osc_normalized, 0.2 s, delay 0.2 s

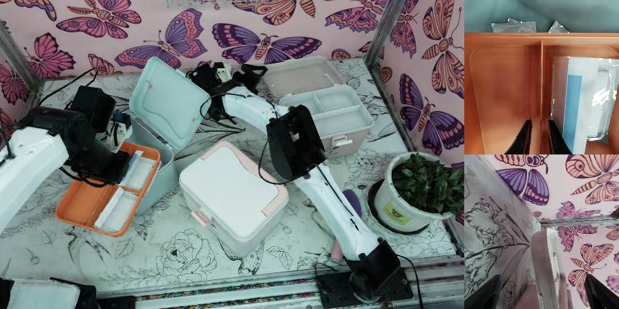R 575 -147 100, 60 -78 -18, -1 -23 97, 85. L 264 226 151, 21 -4 -98, -37 -93 -4, 17. Camera -128 5 782, 55 -6 -83, -10 -99 0

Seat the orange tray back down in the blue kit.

[0.000, 0.000, 0.000, 0.000, 0.000, 0.000, -0.87, 0.000, 0.000, 0.000, 0.000, 0.000, 0.000, 1.00]
